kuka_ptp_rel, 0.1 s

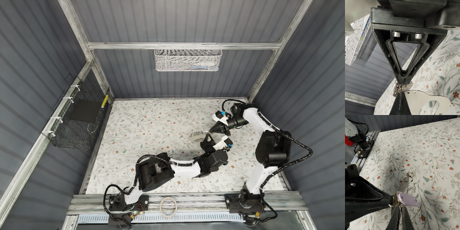R joints 1 109 89 -81 -62 -91, 325 -150 191, -11 89 -45, 98 3 -18, 5. L joints -73 119 75 30 -68 44, 297 -127 184, 99 -7 -10, -12 -54 -84, 2. Camera -104 78 900, 61 -1 -79, -2 -100 0

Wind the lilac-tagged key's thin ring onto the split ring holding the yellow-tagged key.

R: PTP_REL {A1 0.08, A2 0.18, A3 0.37, A4 -0.32, A5 0.09, A6 -0.19}
R: GRIP(6.0)
L: PTP_REL {A1 0.00, A2 0.00, A3 0.03, A4 -0.10, A5 -0.04, A6 -0.15}
L: GRIP(0.0)
